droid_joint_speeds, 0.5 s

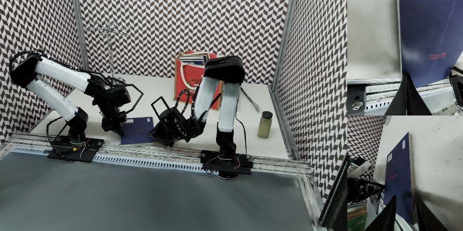R joints 90 89 11 42 29 77, 80 1 26, 48 71 -51, 19 -66 -73, 34. L joints -73 53 23 -42 -6 -89, 66 139 27, 16 -26 -95, 26 -92 30, 0. Camera -891 -226 733, 84 13 -52, 15 -99 1

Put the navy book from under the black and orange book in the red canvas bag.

[-0.03, 0.07, -0.16, 0.60, -0.10, 0.12, 0.64, 0.00, -0.05, 0.02, -0.07, 0.00, 0.00, 1.00]
